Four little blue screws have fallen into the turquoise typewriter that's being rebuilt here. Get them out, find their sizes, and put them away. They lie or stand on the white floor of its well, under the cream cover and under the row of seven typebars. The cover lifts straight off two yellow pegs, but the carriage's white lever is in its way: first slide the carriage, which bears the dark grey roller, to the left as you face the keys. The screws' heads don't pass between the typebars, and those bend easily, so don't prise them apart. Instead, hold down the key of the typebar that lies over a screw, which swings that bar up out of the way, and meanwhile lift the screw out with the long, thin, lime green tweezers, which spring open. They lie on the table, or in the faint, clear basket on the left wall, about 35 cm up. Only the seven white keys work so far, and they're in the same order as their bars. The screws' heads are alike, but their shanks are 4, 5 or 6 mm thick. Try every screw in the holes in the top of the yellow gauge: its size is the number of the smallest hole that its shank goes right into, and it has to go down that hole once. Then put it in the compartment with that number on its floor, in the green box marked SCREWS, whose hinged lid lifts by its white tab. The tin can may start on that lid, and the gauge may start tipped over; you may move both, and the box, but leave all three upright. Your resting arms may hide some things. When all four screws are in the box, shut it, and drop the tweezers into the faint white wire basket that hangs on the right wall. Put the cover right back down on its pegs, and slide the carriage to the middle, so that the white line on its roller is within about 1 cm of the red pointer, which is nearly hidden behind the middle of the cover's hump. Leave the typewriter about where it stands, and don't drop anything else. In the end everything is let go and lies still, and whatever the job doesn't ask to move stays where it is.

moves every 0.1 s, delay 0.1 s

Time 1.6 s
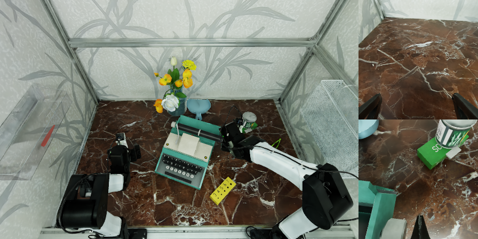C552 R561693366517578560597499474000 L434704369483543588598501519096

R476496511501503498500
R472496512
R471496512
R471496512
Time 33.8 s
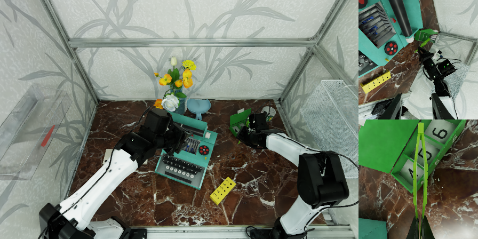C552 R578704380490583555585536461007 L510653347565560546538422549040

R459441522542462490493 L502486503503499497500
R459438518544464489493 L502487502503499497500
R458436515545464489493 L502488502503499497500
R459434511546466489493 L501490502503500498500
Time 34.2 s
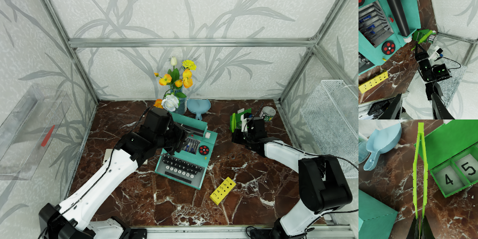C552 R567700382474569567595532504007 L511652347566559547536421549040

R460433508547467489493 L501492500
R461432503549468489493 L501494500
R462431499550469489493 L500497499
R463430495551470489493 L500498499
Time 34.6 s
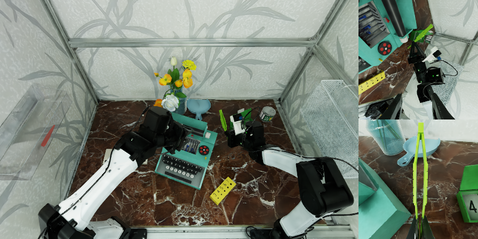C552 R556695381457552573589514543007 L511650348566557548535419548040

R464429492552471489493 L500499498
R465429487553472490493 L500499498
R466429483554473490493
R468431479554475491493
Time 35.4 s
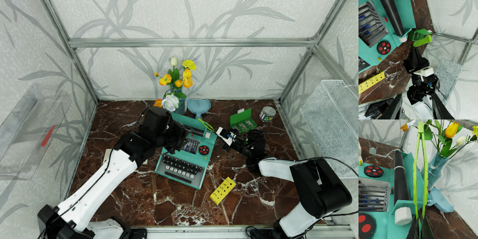C552 R539679372426513565552449569007 L511649347567557548535419547040

R481455470546484495493
R486460476537488497493
R490466481529492500493
R494471487520495501493
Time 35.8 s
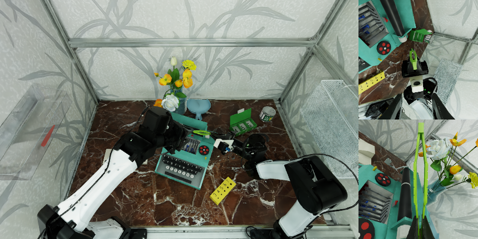C552 R533673365416500555537425555007 L511649347567557548535419547040

R497475491515497502493
R499476493511498503493
R499477494510499504493
R500478495509500504493
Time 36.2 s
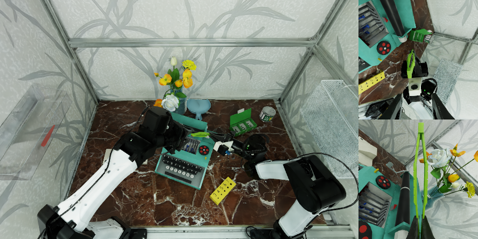C552 R532672364414497552534421551007 L511649347567557548535419547040

R500480495508500503493
R500484496506500503493
R500487497504500502493
R501489498503500502493
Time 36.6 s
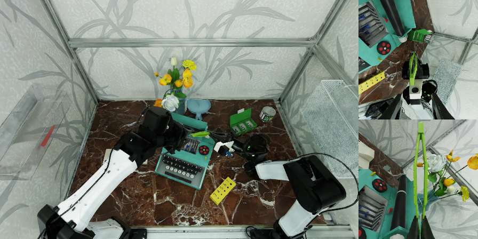C552 R532669363414492551535419547007 L511649347567557548535419547040

R501494499
hold
hold
R500502500
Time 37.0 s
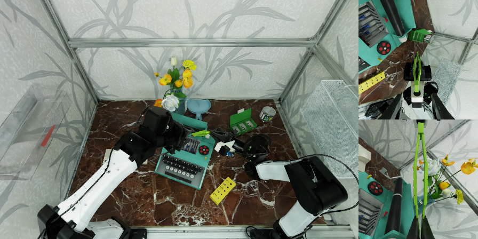C552 R532666362414489550536418544007 L511649347567557548535419547040

R500502501
R500502501
hold
hold
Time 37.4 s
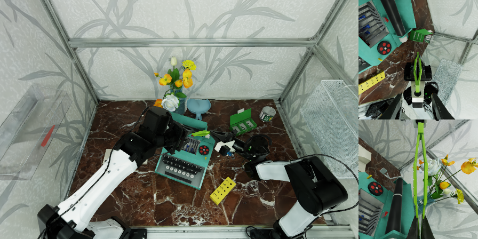C552 R532666362414490550536418544007 L511650347567557548535419547040

hold
hold
hold
hold
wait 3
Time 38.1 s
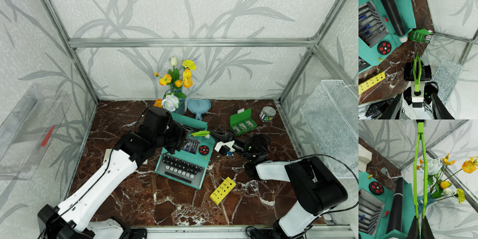C552 R532667362414490550536418545007 L511650347567557548535419547040

L504502504501498500500
L508504508501497500500
L516510514502496500500
L521517520501495500500
L525524523500495501500
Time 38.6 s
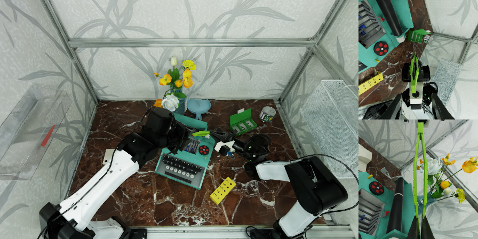C552 R532667362414490550536418545007 L514650348567555550535418545040

L526526524499496501500
L523522523500496500500
L521518522500497499500
L516512518500497499500
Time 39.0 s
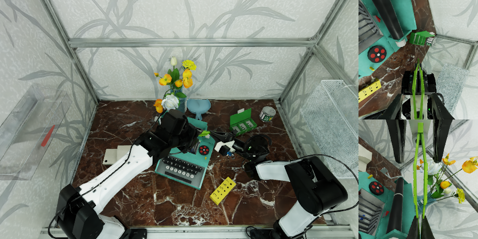C552 R532667362414490550536418545007 L522659354564558550536419547040

L512508514
L507502510
L505498508
L504497506
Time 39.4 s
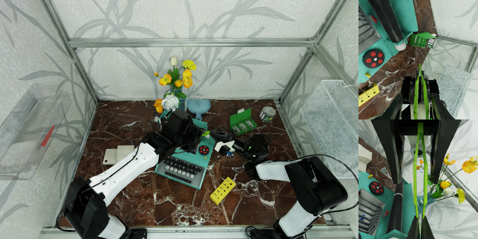C552 R532667362414490550536418545007 L524662356564558551536419547040

L503498506
L503499505
L503499505
L503499505
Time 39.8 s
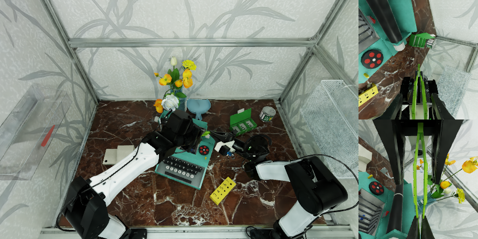C552 R532667362414490550536418545007 L525662357564558551535419547040

L502498504
L501497502
L501497501
hold
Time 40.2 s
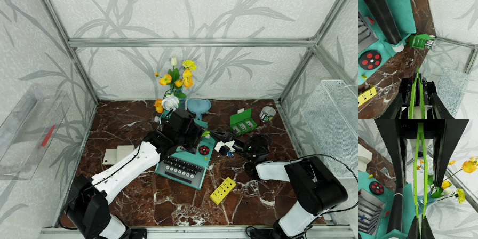C552 R532667362414490550536418545007 L525662358564557552534419548040

hold
hold
hold
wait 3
L499501499500500500479
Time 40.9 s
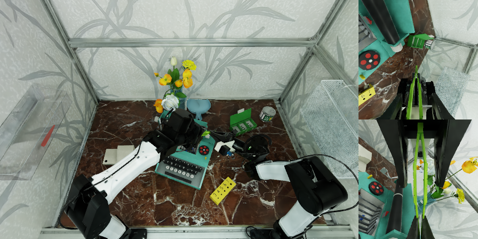C552 R532666363414490550536418545007 L526661358564557552534419547040

L499501499500500500479
L499501499500500500488
hold
hold
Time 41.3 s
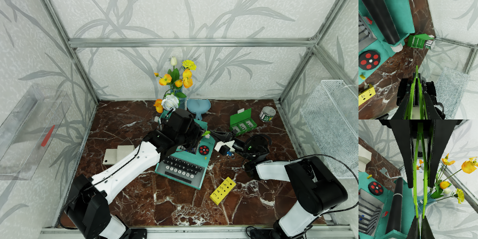C552 R532666363414490550536418545007 L526661358564557552534419547019

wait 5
R500501499500500500527
R500501499500500500527
R500501500500500500520
hold
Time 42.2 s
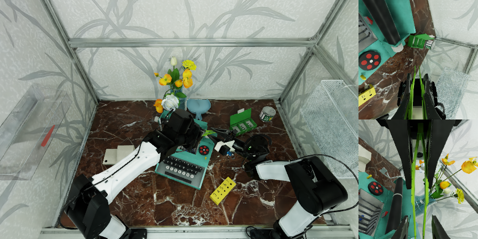C552 R532666363414490551536418545033 L525662358564557552534419548019

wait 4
R506501495
R511501491
R522504486498501500500
R532503483497503500500
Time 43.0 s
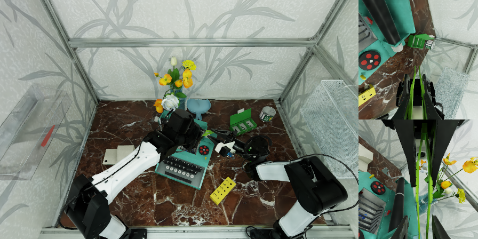C552 R533668361414491550535419546033 L525662358564557552534419547019

R522500479491510503467 L496504497500506507500
R506501475485516506467 L492509495500512514500
R489507474479520508486 L486510494502520523500
R484514479475524508500 L482508495503526529500
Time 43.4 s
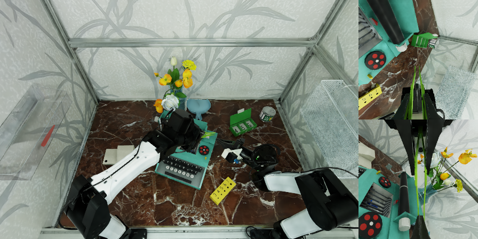C552 R537669353418493557541423549000 L524662356562561549542421545019

R488520487473528507500 L478514496503529533500
R492523492473531506500 L476522493502531537500
R494525494473534506500 L474525490500532538500
R495528494472535506500 L473524490500533539500
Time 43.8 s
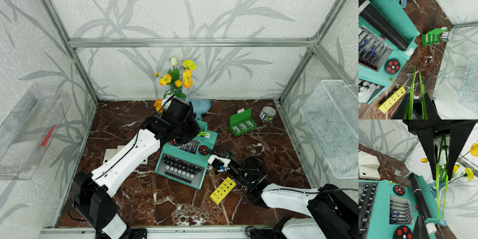C552 R527672344429503570554438557000 L519661357555574540571434525019

R493525496473537507500 L470522492501532539500
R492520498475539508500 L467521492501531539500
R490523498476540508500 L466521493501530540500
R491528496476540507500 L467519494501530540500
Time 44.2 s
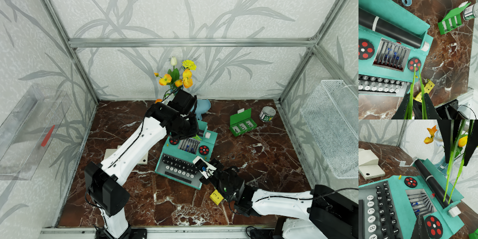C552 R517679339449520583572457554000 L513662356539587530592460497019

R494528497477538507500 L470519496502528538500
R496526497479536506500 L474519496501527535500
R499524497481534506500 L482523497500519525500
R500524495482533505500 L490525501499511516500
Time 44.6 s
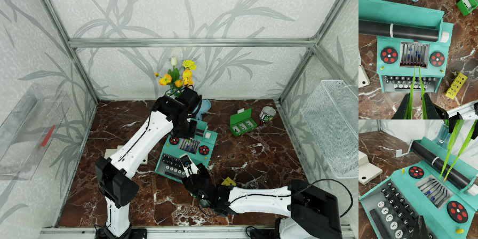C552 R507685338473537589589474538000 L507665356518594528595490472019

R501524494483532504500 L493524502497505510500
R503523494484531503500 L496521502497503507500
R504523494484532504500 L498515502498502505500
R505522494484532504500 L498514502498501505500
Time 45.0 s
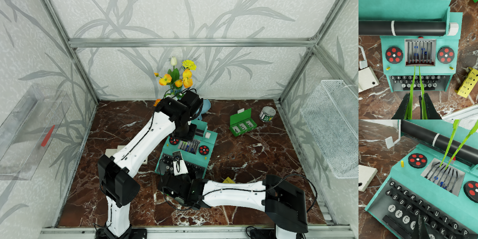C552 R500692338493553585598488515000 L505668356513595527594497466019

R502522495484532505500 L498512501497501504500
R500523495483531506500 L498511501498500504500
R504526496487524503500 L498511501497500504500
R510528496491516500500 L498511501497500504500
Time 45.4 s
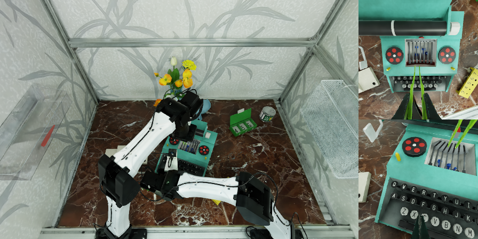C552 R492698338509565575599501488000 L505669356512596527594498465019

R517524496495509496500 L499509500498500503500
R516517498497505495500 L498504499
R513509500499503495500 L498499498
R513507500499502495500 L499498498
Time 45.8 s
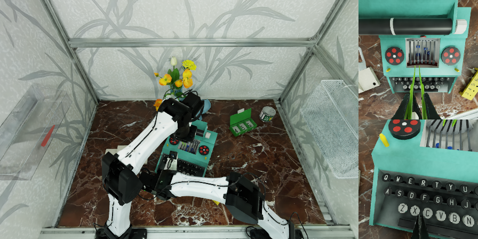C552 R492704337513570570598503479000 L504672357509596525594500465019

R513506500499502494500 L499499498
R513506500499502494500 L499498498
R513506500499502494500 L499498499
R513505501500501494500 L500498499
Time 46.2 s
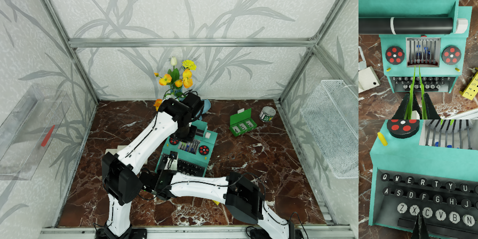C552 R493705337514570570598503478000 L504672357509596525594500465019

R512504501500501494500
R509503500500501495500
R505500500
R502499501
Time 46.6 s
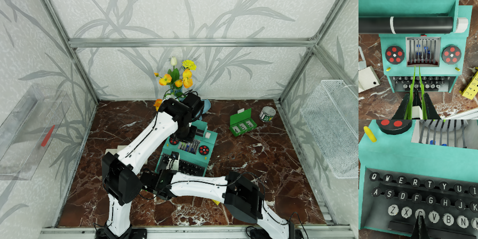C552 R495706337518570569597498477000 L504672357509596525594501465019

R500497502
R499496502
R498496502
R498497501
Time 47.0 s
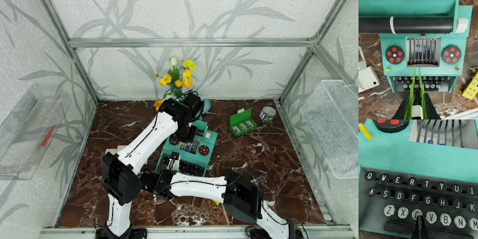C552 R496707337519570569597496477000 L504672356509596525594501465019

R498497501
R498497501
R498498500
R498498500
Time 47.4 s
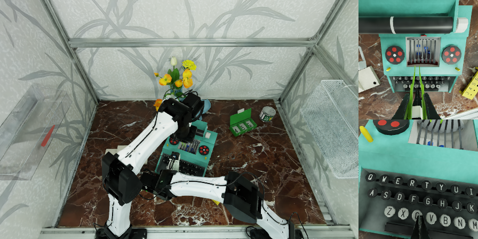C552 R496706337519569569597497477000 L504672356509596525594501465019

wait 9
R500502501
R499505503
R499509503
R499514503
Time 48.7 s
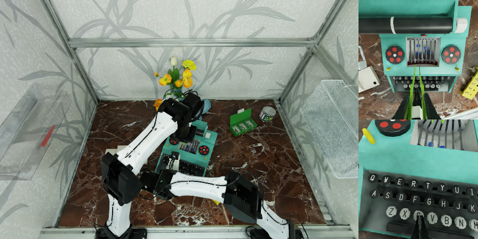C552 R496706337518569570597498477000 L504672356509596525594500465019

R500517502
R502519501
R504518500
R505517500
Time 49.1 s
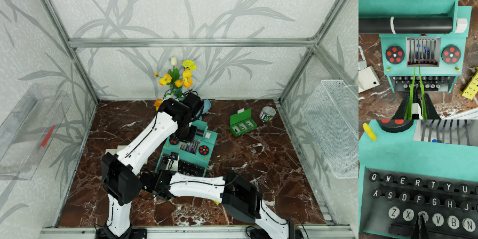C552 R494708338517569570597500477000 L504672356509596525594500465019

R506515500
R506513500
R506512500499500497500
R506511500499500497500
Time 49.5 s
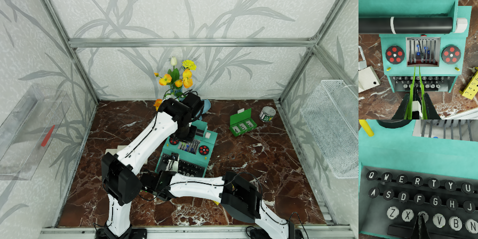C552 R494709338517569570597500477000 L504672356509596525594500465019

R506511500499500497500
R505510500499500497500
R504507500
R504505500
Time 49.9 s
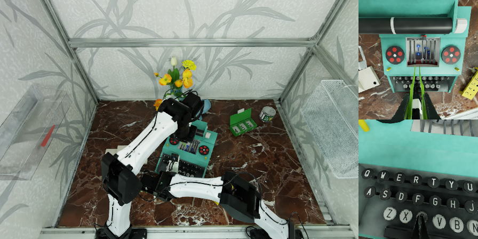C552 R495711338517569570597499477000 L504671357509596525594500465019

R504505500
R504504500
R504504500
R504504500
R503504500
R503504499
R504504499
R503504500
R503504499
R503504499 L501504502
R503504500 L503506504501501499500
R503504500 L504513506502501498500
R503504499 L505520508502501498500
R503504499 L504525507
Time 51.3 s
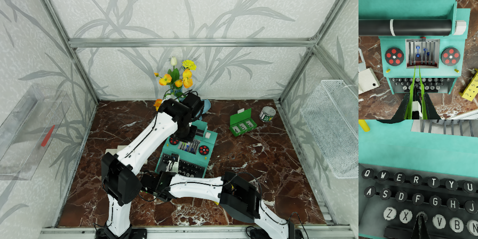C552 R495711338517569571597499477000 L505673357510596526594500465019

R503504499 L505523508
R503504500 L504519507
R503504500 L503516507
R503504500 L501512505
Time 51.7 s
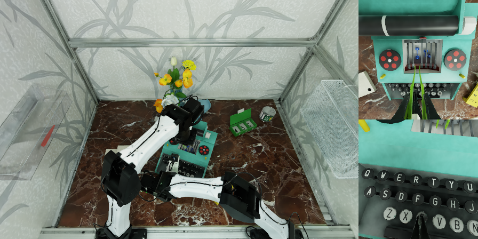C552 R495711338517569571597499477000 L506679358510596526594500465019

R503504499 L501510503
R503504499 L500506502
R503504499 L500505502
R503504500 L499504501
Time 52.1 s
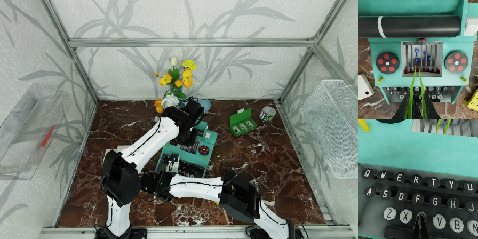C552 R495711338517569571597499477000 L506681359510596527594500465019

R503504500 L499504501
R503504499 L499505500
R503504499 L499505500
R503504500 L499504500
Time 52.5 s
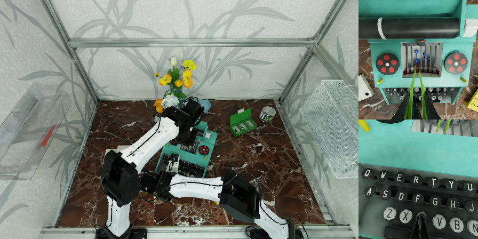C552 R495711338517569571597499477000 L506682359511596527593500464019

R503504500 L499502500
R503504499
R503504499
R503504500
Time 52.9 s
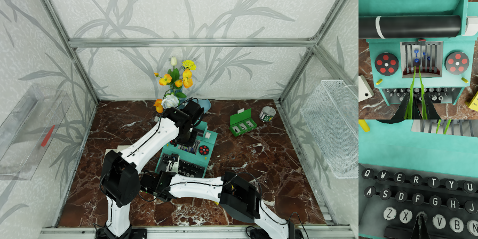C552 R495711338517569571597499477000 L506682359511596527593500464019

R503504500
R503504499
R503504499
R503504499
R503504499 L501502501
R503504500 L501503502
R503504499 L501505503
R503504499 L501508504
R503504499 L501512504
R503504499 L501515504
